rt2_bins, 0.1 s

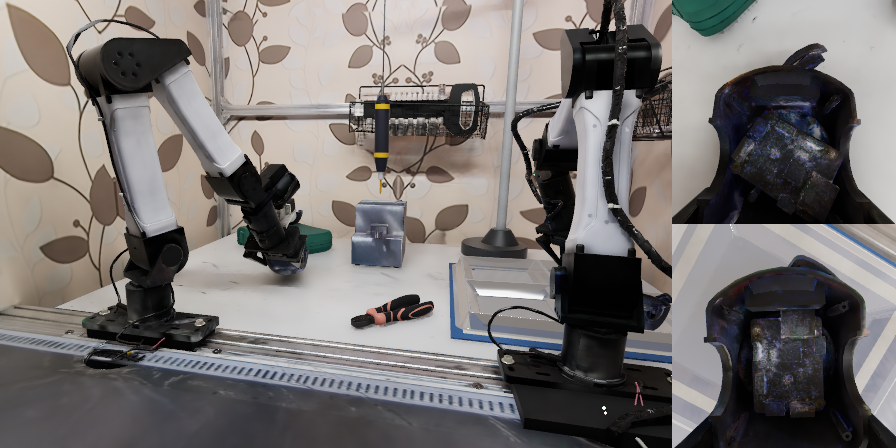R 364 -393 61, 16 -36 -92, -88 -48 4, 76. L 300 203 43, 66 0 -75, -2 -100 -1, 76. Camera -508 -114 287, 96 23 -18, 24 -97 0

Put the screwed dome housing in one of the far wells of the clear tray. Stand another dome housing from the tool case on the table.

0 128 128 126 128 128 128 93 128 128 127 128 128 128 92
